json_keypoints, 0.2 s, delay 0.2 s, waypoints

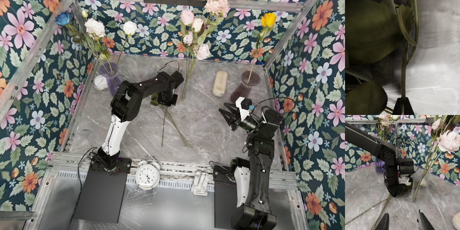R 218 -200 278, 61 78 -11, 79 -62 0, 34. L 360 56 23, 3 0 -100, -15 -99 -1, 4. Camera -183 -6 946, 46 3 -89, 8 -100 1
{"right": {"points": [144.4, -294.4, 290.7, 196.5, -183.7, 278.1, 239.0, -216.9, 277.9]}, "left": {"points": [355.8, 55.6, 142.9, 358.1, 43.8, 22.9, 361.8, 67.4, 23.0]}}

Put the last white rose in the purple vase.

{"right": {"points": [144.0, -294.4, 291.3, 196.7, -184.1, 278.2, 239.0, -217.4, 278.3]}, "left": {"points": [355.5, 56.1, 207.3, 357.8, 45.9, 87.3, 360.7, 65.7, 87.4]}}
